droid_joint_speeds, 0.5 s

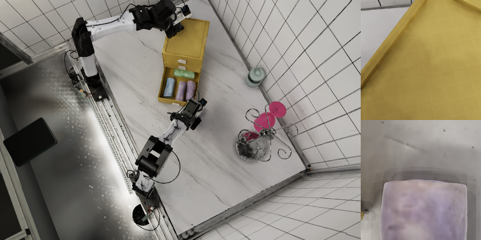R joints 30 112 66 -20 4 9, 376 -91 15, 38 15 -91, 36 -93 0, 31. L joints -5 101 93 -39 0 0, 487 264 236, 69 -6 -73, -9 -100 0, 0. Camera 163 -364 1391, 10 20 -97, 89 -45 0

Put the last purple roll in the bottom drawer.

[-0.02, -0.19, 0.08, -0.27, -0.01, -0.03, 0.85, 0.00, 0.00, 0.00, 0.00, 0.00, 0.00, 1.00]
